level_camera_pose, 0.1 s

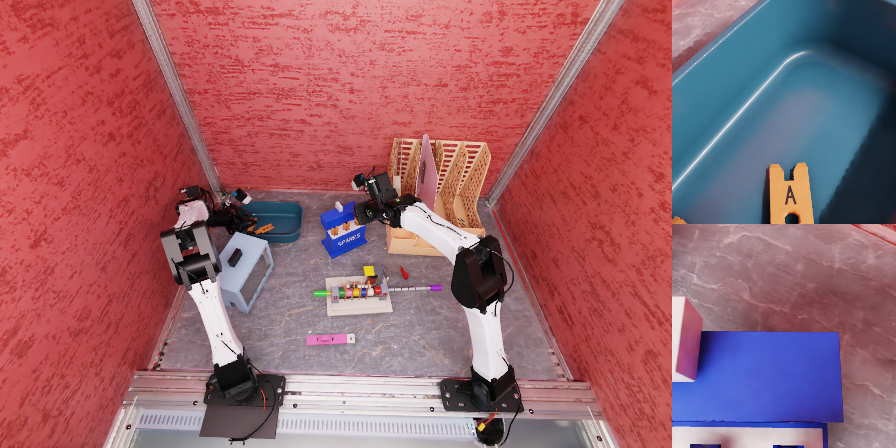R 94 714 638, -34 73 60, 87 1 49, 26. L -286 786 661, 69 55 46, 56 -2 -83, 36. Camera 872, 2 77 63, 100 -2 0
R523678409466573560587501549026 L428697415569555546556498417036

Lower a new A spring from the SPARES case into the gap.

R524666408466573560587500549019 L428697415569555546556499417035
